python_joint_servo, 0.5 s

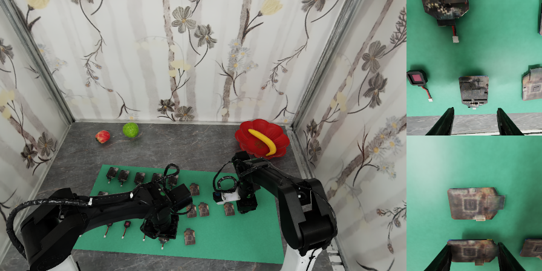R joints 16 107 68 -53 0 -80, 307 -209 36, -3 -1 -100, 99 11 -3, 51. L joints -51 100 63 -54 2 -48, 182 72 49, -3 0 -100, -8 -100 0, 53. Camera -99 -41 874, 67 -1 -74, 3 -100 4
right.servo_j([0.287, 1.862, 1.195, -0.917, 0.001, -1.388])
right.gripper.move(0.051)
left.servo_j([-0.896, 1.752, 1.108, -0.940, 0.039, -0.838])
left.gripper.move(0.053)

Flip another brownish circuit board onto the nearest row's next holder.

right.servo_j([0.254, 1.651, 1.183, -0.973, -0.243, -1.085])
right.gripper.move(0.040)
left.servo_j([-0.774, 1.392, 0.881, -0.746, 0.228, -0.611])
left.gripper.move(0.083)
